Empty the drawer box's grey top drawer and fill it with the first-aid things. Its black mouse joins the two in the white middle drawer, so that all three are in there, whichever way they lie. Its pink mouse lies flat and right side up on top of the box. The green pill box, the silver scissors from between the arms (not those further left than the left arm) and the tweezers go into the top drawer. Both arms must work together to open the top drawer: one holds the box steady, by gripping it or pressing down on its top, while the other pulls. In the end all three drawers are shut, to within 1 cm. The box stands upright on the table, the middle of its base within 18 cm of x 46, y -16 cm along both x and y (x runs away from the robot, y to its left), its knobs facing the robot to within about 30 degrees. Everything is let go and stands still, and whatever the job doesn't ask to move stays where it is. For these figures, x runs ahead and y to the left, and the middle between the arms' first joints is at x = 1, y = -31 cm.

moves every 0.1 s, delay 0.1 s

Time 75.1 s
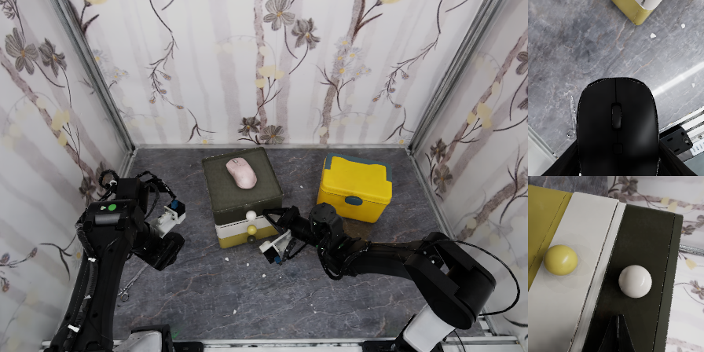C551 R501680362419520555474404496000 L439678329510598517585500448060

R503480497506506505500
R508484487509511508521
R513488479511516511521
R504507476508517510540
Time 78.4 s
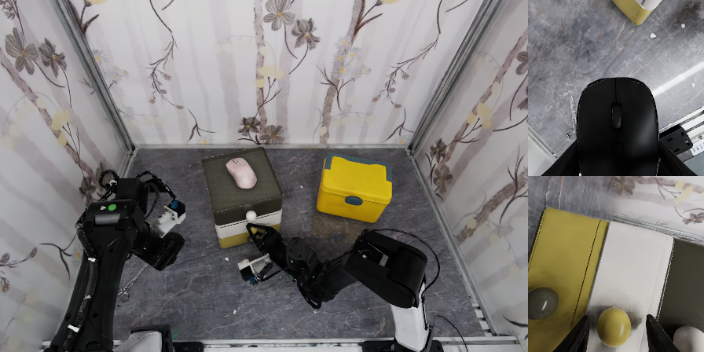C551 R491696357430512570477403494050 L439678329510598517585500448060

R499501503500499499466
R499500502501500500466
R499500501501500500482
R499500500501500500488
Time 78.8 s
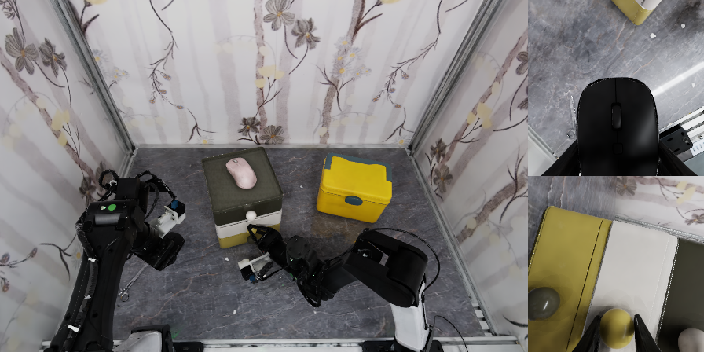C551 R491697357430513570476403494029 L439678329510598517585500448060

R499500500501500500488
R499500500501500500488
R504497493501502501490
R508494486502503502490
R514494470502504503490
R519494457502504503490
R522495449501504502490
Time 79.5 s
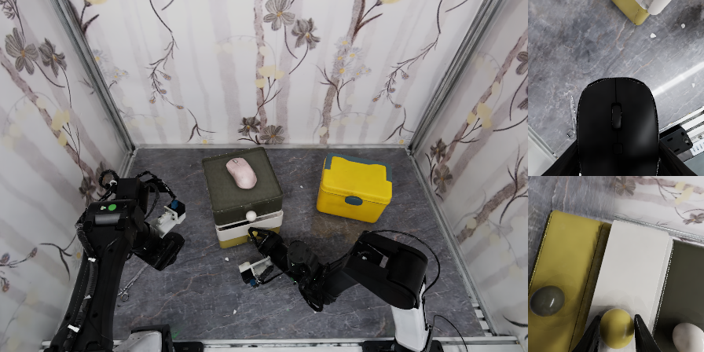C551 R493697353430512571477403494029 L439678329510598517585500448060

R523496450500505502490
R522497450500504501490
R522498450499503501490
R519499456499502500490
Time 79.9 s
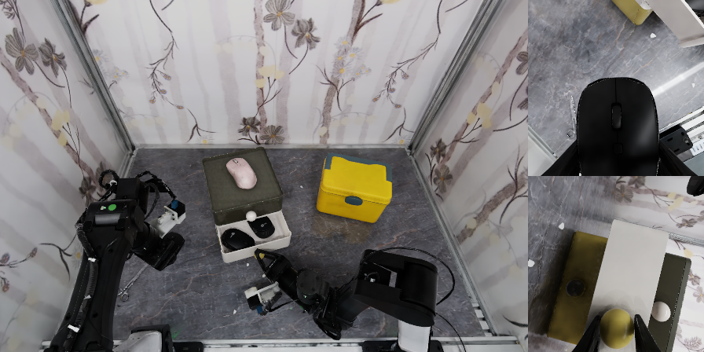C551 R498697336431512571477403493029 L439678329510598517585500448060

R516500462499501499490
R512500472499500499490
R509501478
R507501484499498499490
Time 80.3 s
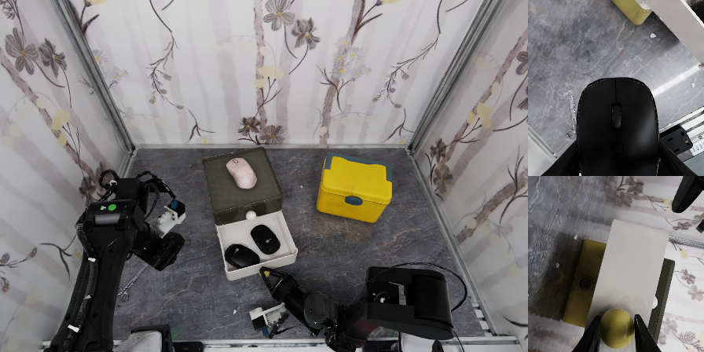C551 R501697325431512571477403494029 L439678329510598517585500448060

R505501487
R505501489499497499490
R505501490499497499490
R504501491500497499490
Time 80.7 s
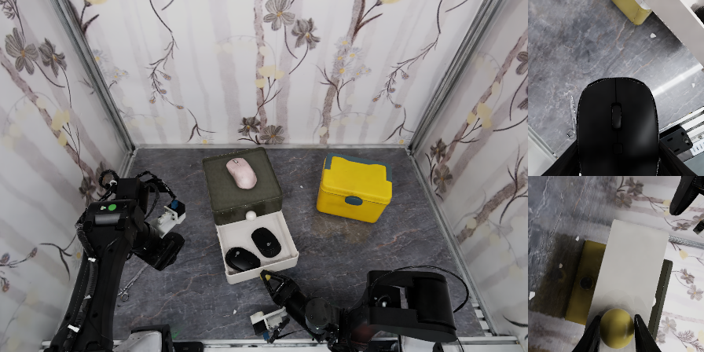C551 R502697323431512572477403494029 L439678329510598517585500448060

R504501492
R504501492
R503501493
R501501496
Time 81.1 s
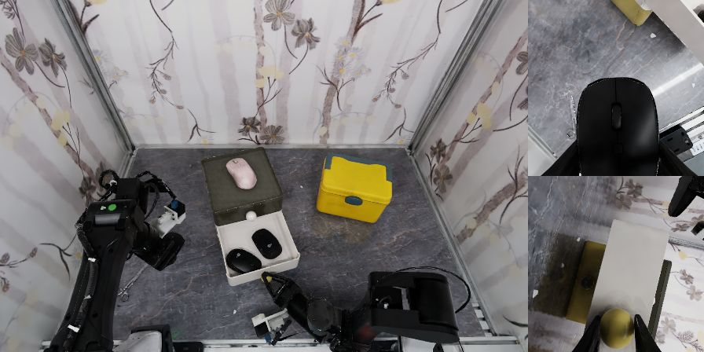C551 R503697322430512571477403494029 L439678329510598517585500448060

R500501498
R499501498
R499501498
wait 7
R499501499499500499532
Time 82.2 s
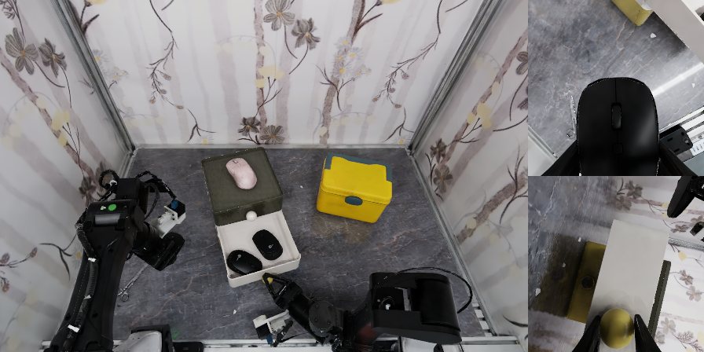C551 R503697322430512570477403494029 L439678329510598517585500448060

R499501499499500499532
R500500502500501500522
R503496507500504502500
R504494508501505503500
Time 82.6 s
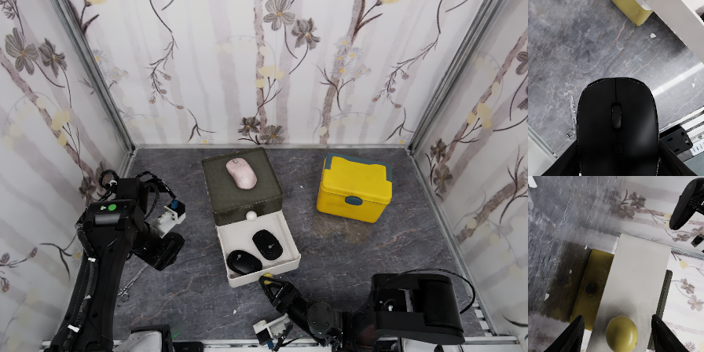C551 R502698319427516567473404493060 L439678329510598517585500448060

R504494508501505503500
R513505502499505498500
R522515495497506492500
R540538483490503475500
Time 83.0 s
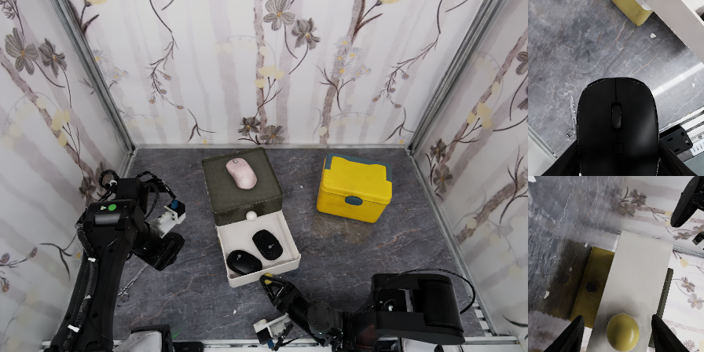C551 R504699320429516568472404494060 L439678329510598517585500448060

R554557473482499461500
R562542475465503454486
R568528480451508448486
R551497488443514455476
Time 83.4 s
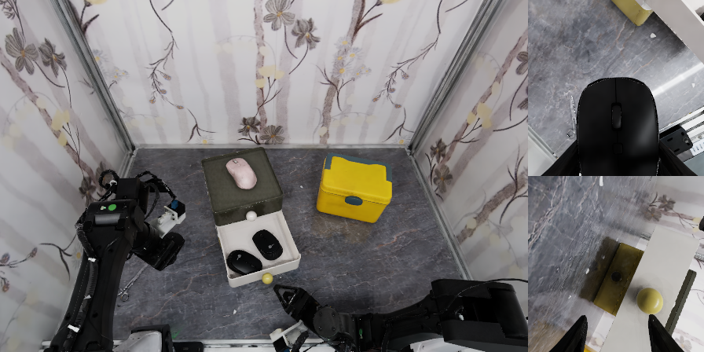C551 R514704314435539565452412505051 L439678329510598517585500448060

R537461494436520463483
R532439497431527468474
R530429497427532469482
R526435503425537471479
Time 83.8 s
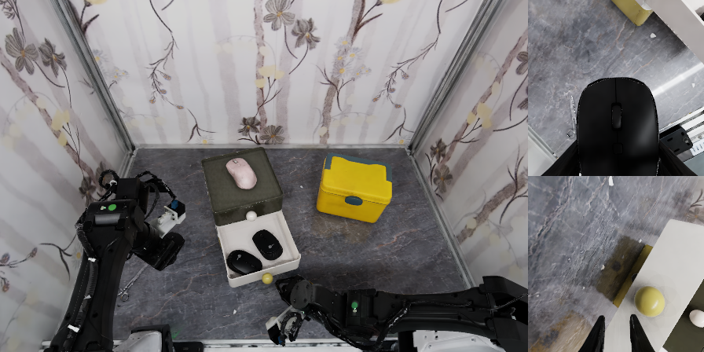C551 R512696318450568553439428534018 L439678329510598517585500448060

R522448509424541471487
R518476512428542473500
R514500512434541476500
R514519504451530480500
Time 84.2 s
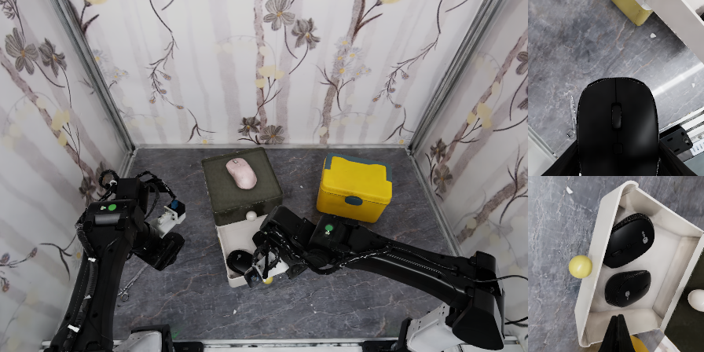C551 R506678332472592526451463579000 L439678329510598517585500448060

R514528490467517485500
R513517478479507489500
R507504483487504495500
R506500487491503497500
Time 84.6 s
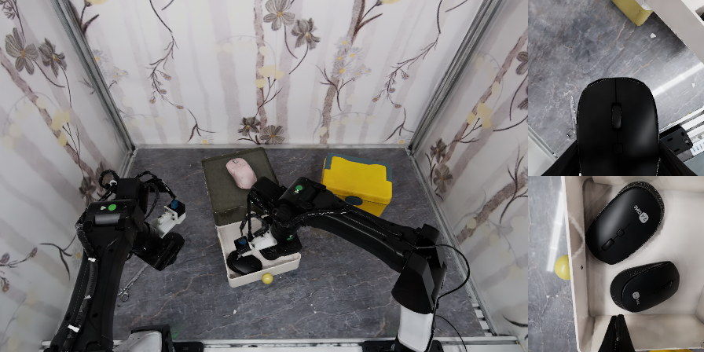C551 R508684336486599502465493594000 L439678329510598517585500448060

R506502489493502497500
R506503490493501497500
R506503490494501497500
R505502492495501497500
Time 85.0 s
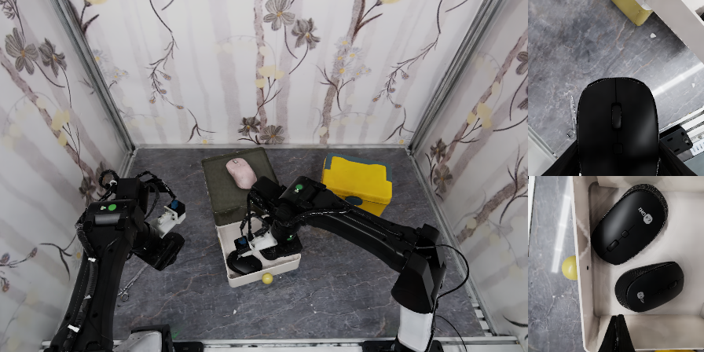C551 R508684335487599499466496594000 L439678329510598517585500448060

R503502494496501498500
R501502498
R500502499
hold
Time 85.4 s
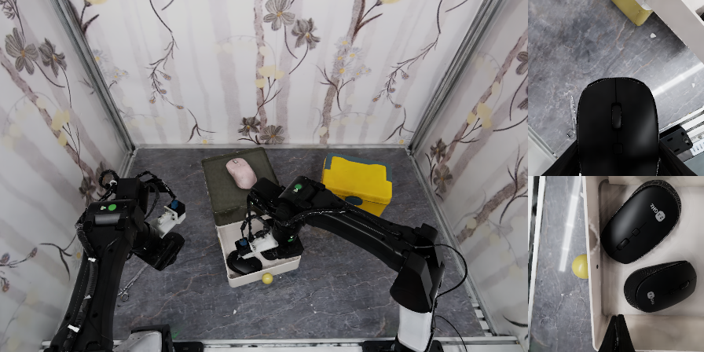C551 R509685333489599495467501594000 L439678329510598517585500448060

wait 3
R496507503502500502500
R492514506503500503500
R492523505503500503500
R494529504503500502500
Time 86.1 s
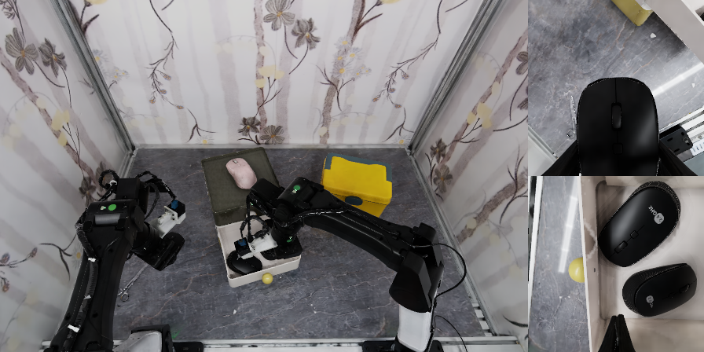C551 R508687333488599496467500595000 L439678329510598517585500448060

R497530503
R497528502502500501500
R500524500501499500500
R503522498500499499500
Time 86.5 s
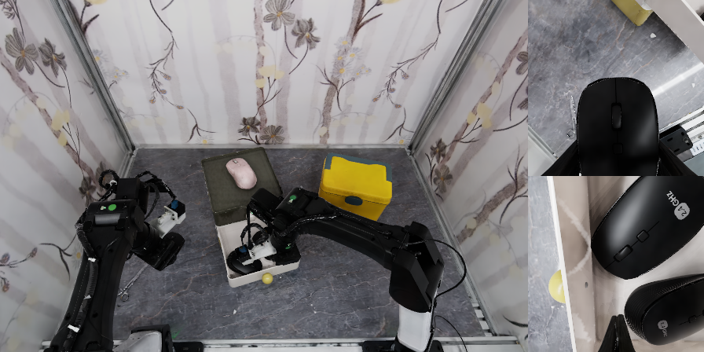C551 R508695333488599495468501595000 L439678329510598517585500448060

R503517498
R503512499
R501507500
R501507500
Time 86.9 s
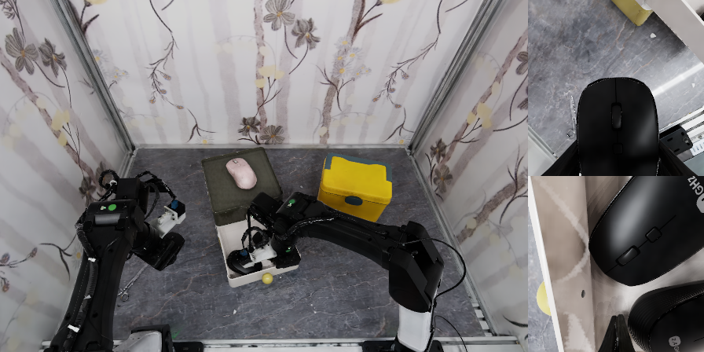C551 R509698333489599495468501595000 L439678329510598517585500448060

R502507499
R502507499
R503505509507496496500
R504501520513492494500
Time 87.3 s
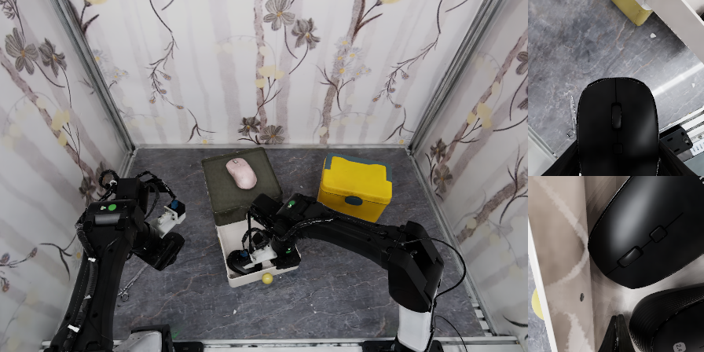C551 R509700333490599495468501595000 L439678329510598517585500448060

R502499531520488491500
R499496538524485490500
R494491543527484491500
R492488545528484492500
